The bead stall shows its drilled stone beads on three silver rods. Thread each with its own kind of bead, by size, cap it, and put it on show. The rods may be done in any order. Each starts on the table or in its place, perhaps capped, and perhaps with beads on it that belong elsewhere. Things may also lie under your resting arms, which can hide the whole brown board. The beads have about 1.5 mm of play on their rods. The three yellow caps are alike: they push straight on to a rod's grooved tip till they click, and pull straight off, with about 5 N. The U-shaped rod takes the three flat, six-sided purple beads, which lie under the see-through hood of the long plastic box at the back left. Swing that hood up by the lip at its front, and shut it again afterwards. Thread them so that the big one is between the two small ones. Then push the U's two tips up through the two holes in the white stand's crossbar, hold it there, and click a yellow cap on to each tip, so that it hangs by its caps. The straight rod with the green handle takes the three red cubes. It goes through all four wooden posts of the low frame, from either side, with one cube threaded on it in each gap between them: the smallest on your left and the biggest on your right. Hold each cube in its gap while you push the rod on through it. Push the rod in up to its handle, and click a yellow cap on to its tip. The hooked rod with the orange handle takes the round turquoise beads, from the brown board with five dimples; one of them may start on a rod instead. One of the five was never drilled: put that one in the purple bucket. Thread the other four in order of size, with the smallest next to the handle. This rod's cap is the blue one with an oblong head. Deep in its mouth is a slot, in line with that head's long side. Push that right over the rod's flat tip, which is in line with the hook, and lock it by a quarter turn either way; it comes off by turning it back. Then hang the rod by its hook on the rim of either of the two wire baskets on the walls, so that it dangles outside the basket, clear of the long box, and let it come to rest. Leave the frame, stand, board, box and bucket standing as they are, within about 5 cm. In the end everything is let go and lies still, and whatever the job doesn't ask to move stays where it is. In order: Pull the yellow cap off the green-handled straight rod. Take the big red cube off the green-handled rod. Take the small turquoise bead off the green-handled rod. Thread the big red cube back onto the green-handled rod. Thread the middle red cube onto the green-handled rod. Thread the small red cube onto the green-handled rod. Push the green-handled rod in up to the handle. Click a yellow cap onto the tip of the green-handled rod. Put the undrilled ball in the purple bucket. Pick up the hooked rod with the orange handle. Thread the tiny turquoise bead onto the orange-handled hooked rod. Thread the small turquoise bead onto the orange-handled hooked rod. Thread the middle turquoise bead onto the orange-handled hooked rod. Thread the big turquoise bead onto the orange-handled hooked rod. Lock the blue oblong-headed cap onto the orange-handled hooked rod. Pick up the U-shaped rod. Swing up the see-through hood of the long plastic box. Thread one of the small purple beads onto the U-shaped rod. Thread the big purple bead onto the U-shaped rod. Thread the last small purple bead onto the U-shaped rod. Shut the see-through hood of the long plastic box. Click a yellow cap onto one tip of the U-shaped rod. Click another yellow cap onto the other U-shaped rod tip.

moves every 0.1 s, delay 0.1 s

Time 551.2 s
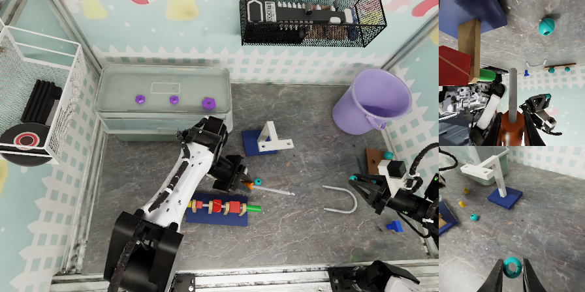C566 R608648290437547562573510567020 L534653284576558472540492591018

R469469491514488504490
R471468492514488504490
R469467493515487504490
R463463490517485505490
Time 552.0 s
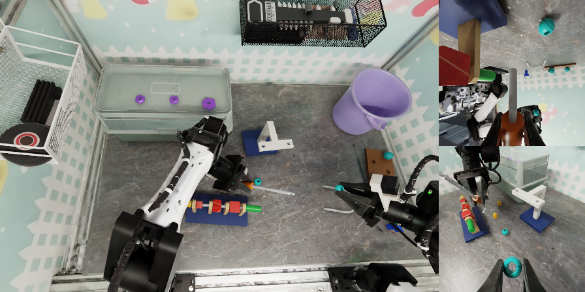C566 R588637280420534549553502585020 L534653284576558472540492591018

R453451485524480508490
R458452489525481508490
R462452491526481508490
R468455494526481509490
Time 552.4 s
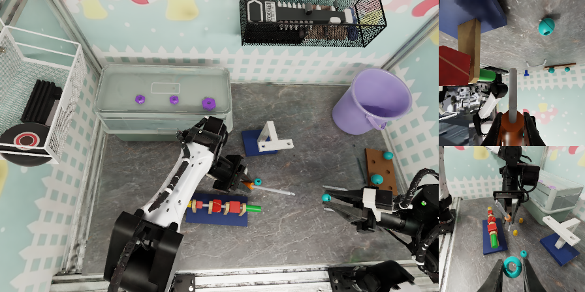C566 R572628273408523533532492594020 L534653284576558472540492591018

R471454495527480510490
R476452496529479510490
R479452496530478511490
R484458498527484509490
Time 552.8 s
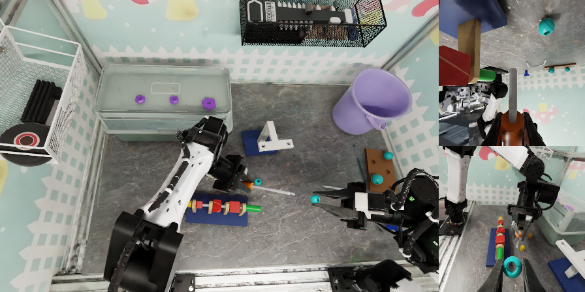C566 R564624272403515518516484597020 L534653284576558472540492591018

R488467497523489508490
R490473497519493506490
R492478499516495506490
R492483501513497505490
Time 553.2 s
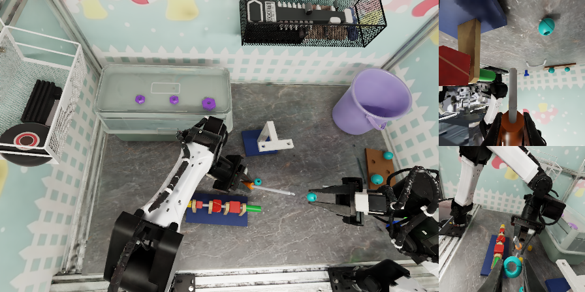C566 R561621273401509510507475596020 L534653284576558472540492591018

R492486501512497504490
R493487500511498504490
R496487501510499503490
R498486501510500503490
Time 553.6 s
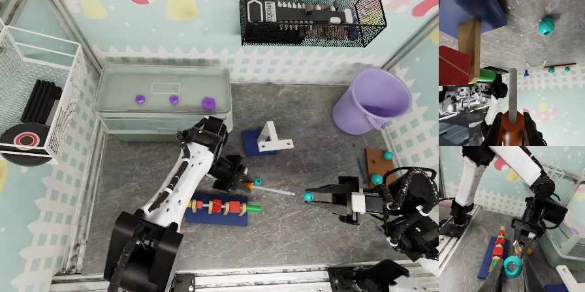C566 R559621273401508508505472596020 L534653284576558472540492591018

R498485501510500503490
R498485501509500503490
R498485501509500503490
R498486501509500503490
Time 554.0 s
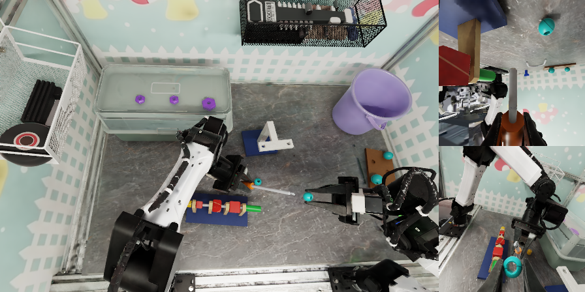C566 R559621273401508508505471596020 L534653284576558472540492591018

R499488501508500503490
R499490501506500502490
R500493501503500501490
R500496500
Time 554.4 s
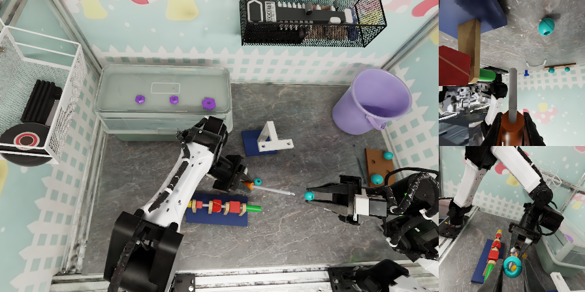C566 R558619273400505508506465593020 L534653284576558472540492591018

R500497500
R500498500
hold
hold
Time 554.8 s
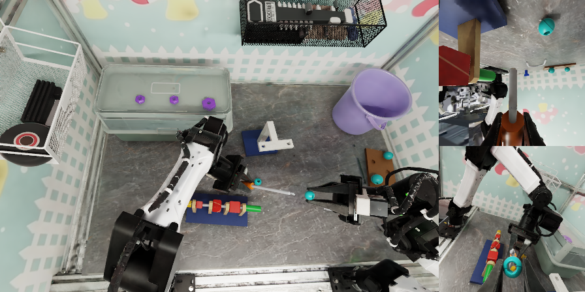C566 R558618273400505508506464593020 L534653284576558472540492591018

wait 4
R495500500
R491499499
R488498500500501500490
R489499502
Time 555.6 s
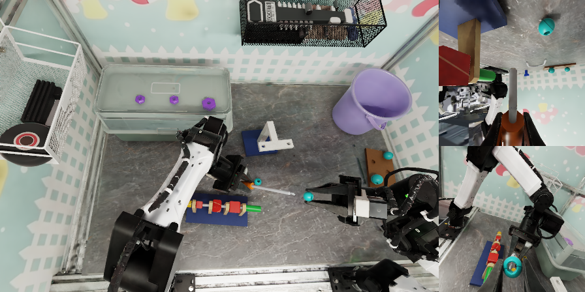C566 R557617272400504507505463593020 L534653284576558472540492591018

R492501504
R494504506
R494506507
R493507507
